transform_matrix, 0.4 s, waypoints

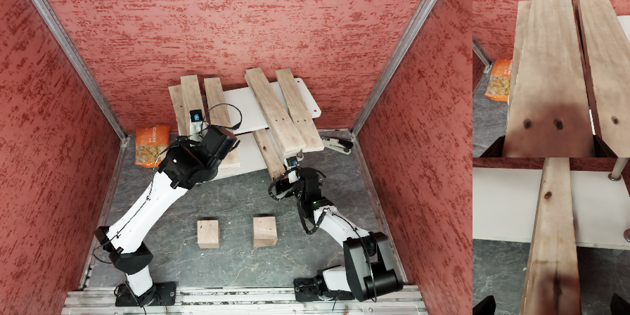R 386 -211 134, 80 26 -54, 30 -95 0, 92. L 363 89 405, 84 19 -51, 19 -98 -5, 65. Camera -99 -18 1005, 56 0 -83, -3 -100 -2
right matrix: 0.515 0.305 0.801 0.386 0.164 -0.952 0.257 -0.211 0.841 -0.001 -0.541 0.134; gripper: 0.092
left matrix: 0.510 0.189 0.839 0.363 0.056 -0.981 0.187 0.089 0.859 -0.049 -0.510 0.405; gripper: 0.065

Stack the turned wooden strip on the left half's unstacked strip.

right matrix: 0.542 0.266 0.797 0.419 0.145 -0.964 0.223 -0.194 0.828 -0.005 -0.561 0.131; gripper: 0.093
left matrix: 0.500 0.264 0.825 0.376 0.125 -0.964 0.233 0.111 0.857 -0.014 -0.515 0.407; gripper: 0.047
